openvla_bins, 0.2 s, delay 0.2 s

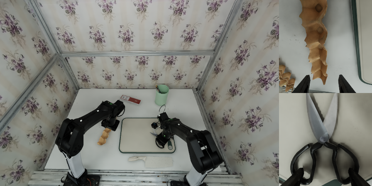R 166 323 904, -4 63 78, 70 -53 47, 75. L -203 239 894, -22 63 75, 93 37 -3, 47. Camera 916, -2 -67 -74

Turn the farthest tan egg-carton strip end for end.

128 128 128 128 128 128 209 141 132 144 135 114 148 147
